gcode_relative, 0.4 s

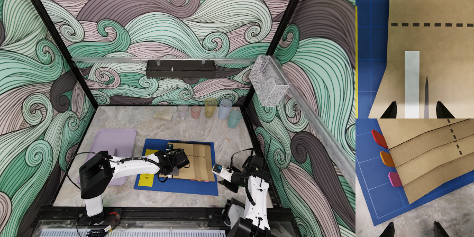R 158 -280 90, 35 46 -82, 90 -41 15, 43. L 223 -20 60, 41 -2 -91, -5 -100 0, 41. Camera -127 -68 887, 65 1 -76, 1 -100 0

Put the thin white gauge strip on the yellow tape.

T1 G91 G1 X0.0 Y0.0 Z0.0 A0.0 B0.0 C0.0 S42.1
T2 G91 G1 X1.4 Y1.8 Z-13.4 A-0.1 B0.0 C-0.2 S40.5
